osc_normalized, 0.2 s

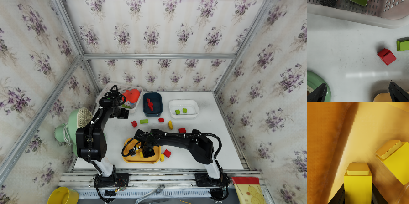R 151 109 28, -8 24 -97, 95 31 0, 31. L 369 287 141, 26 -1 -97, -5 -100 0, 89. Camera -123 64 889, 64 -1 -77, -1 -100 1

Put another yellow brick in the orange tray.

[0.000, 0.000, 0.000, 0.000, 0.000, 0.000, 0.05, 0.000, 0.000, 0.000, 0.000, 0.000, 0.000, -1.00]
